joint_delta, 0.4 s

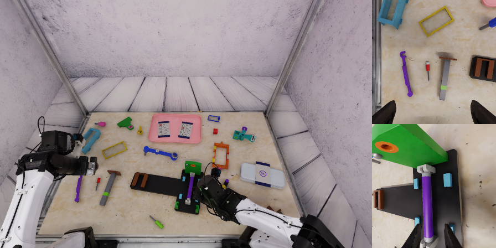R joints 47 60 22 -11 7 65, 209 -118 67, 55 38 -74, -20 -81 -55, 26. L joints 10 63 65 -67 4 9, 249 334 212, 45 0 -89, 0 -100 -1, 90. Camera -133 -67 892, 66 0 -75, 0 -100 0

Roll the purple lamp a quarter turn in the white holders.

R466476409675433491501
